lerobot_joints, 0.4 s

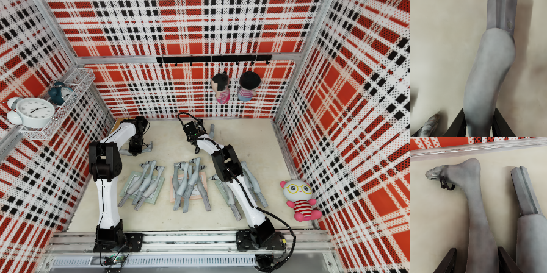R joints 32 152 126 -28 27 32, 583 -46 18, 69 -13 -71, -18 -98 0, 48. L joints -4 132 110 -69 -21 -102, 447 333 50, 1 37 -93, 99 12 6, 26. Camera -128 -83 876, 64 1 -77, -1 -100 -2
{"right_j1.pos": 31.5, "right_j2.pos": 151.7, "right_j3.pos": 126.3, "right_j4.pos": -27.6, "right_j5.pos": 27.4, "right_j6.pos": 31.7, "right_grip.pos": 51, "left_j1.pos": -4.0, "left_j2.pos": 132.0, "left_j3.pos": 109.9, "left_j4.pos": -69.2, "left_j5.pos": -21.3, "left_j6.pos": -102.4, "left_grip.pos": 28}

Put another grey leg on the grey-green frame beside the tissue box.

{"right_j1.pos": 29.4, "right_j2.pos": 155.7, "right_j3.pos": 133.6, "right_j4.pos": -28.5, "right_j5.pos": 25.5, "right_j6.pos": 29.0, "right_grip.pos": 52, "left_j1.pos": -4.0, "left_j2.pos": 132.0, "left_j3.pos": 109.9, "left_j4.pos": -69.2, "left_j5.pos": -21.3, "left_j6.pos": -102.4, "left_grip.pos": 8}
